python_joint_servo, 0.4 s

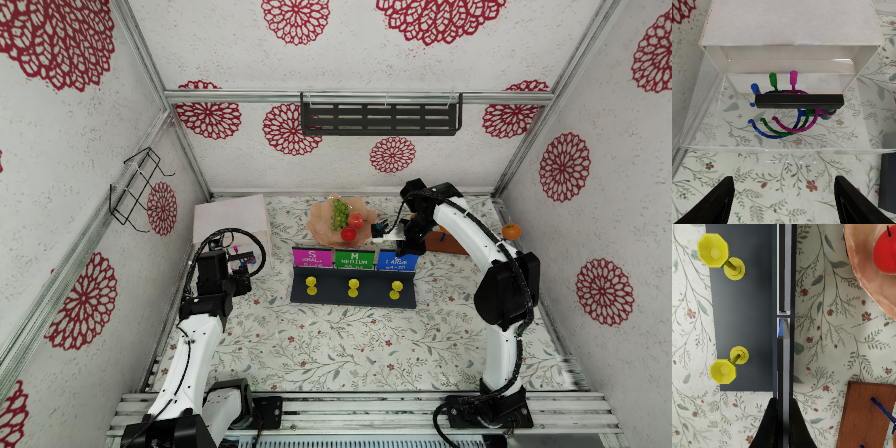R joints 20 120 114 -80 -15 -65, 382 -114 151, 1 26 -97, 100 -6 0, 6. L joints 7 59 39 -25 -6 -5, 299 361 157, 69 19 -70, 25 -97 -2, 71. Camera -115 75 894, 63 -1 -78, 0 -100 0
right.servo_j([0.355, 2.097, 1.992, -1.399, -0.260, -1.129])
right.gripper.move(0.006)
left.servo_j([0.124, 1.026, 0.681, -0.443, -0.096, -0.081])
left.gripper.move(0.071)

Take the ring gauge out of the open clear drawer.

right.gripper.move(0.000)
left.servo_j([0.143, 1.263, 0.962, -0.699, -0.051, -0.095])
left.gripper.move(0.054)
